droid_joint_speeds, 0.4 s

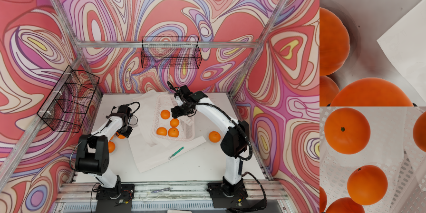R joints 31 115 110 -64 -1 10, 401 -66 169, 30 20 -93, 37 -93 -8, 86. L joints -8 94 63 -48 -15 16, 327 307 72, 21 23 -95, -33 -90 -29, 65. Camera -119 65 881, 63 -1 -77, -1 -100 0

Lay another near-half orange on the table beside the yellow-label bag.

[0.00, 0.00, -0.01, -0.04, -0.02, -0.01, 0.07, 0.02, 0.03, -0.09, 0.01, 0.00, -0.01, 0.39]
